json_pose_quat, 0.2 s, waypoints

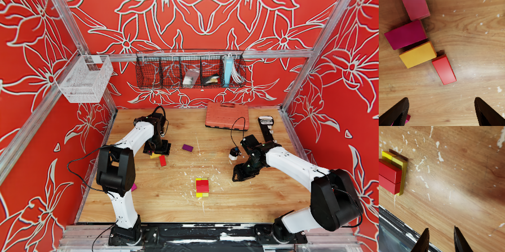R 214 -153 80, -8 37 -93, 36 -85 -37, 33. L 348 221 89, 1 0 -100, -11 -99 0, 81. Camera -107 53 869, 63 1 -78, -1 -100 -2
{"right": {"position": [0.214, -0.153, 0.080], "rotation": [0.193, -0.963, -0.190, 0.003], "gripper": 0.033}, "left": {"position": [0.348, 0.221, 0.089], "rotation": [0.001, -0.998, 0.056, -0.006], "gripper": 0.081}}

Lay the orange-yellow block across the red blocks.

{"right": {"position": [0.208, -0.169, 0.084], "rotation": [0.217, -0.972, -0.086, 0.001], "gripper": 0.032}, "left": {"position": [0.370, 0.244, 0.087], "rotation": [-0.003, -0.998, -0.056, 0.006]}}
